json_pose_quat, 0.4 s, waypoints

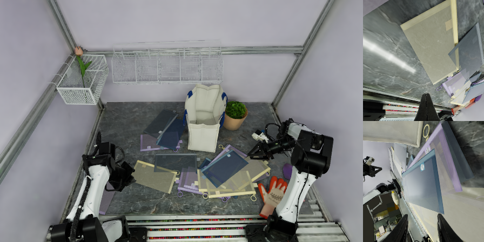R 325 -289 89, -8 84 -53, 3 -53 -85, 41. L 203 270 113, 16 -36 -92, 71 -60 36, 0. Camera -109 70 900, 63 -2 -78, -2 -100 0
{"right": {"position": [0.325, -0.289, 0.089], "rotation": [0.483, -0.875, -0.035, 0.029], "gripper": 0.041}, "left": {"position": [0.203, 0.270, 0.113], "rotation": [0.204, 0.895, 0.397, -0.001], "gripper": 0.000}}

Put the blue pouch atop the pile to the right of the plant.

{"left": {"position": [0.249, 0.125, 0.125], "rotation": [0.082, 0.926, 0.367, 0.005]}}
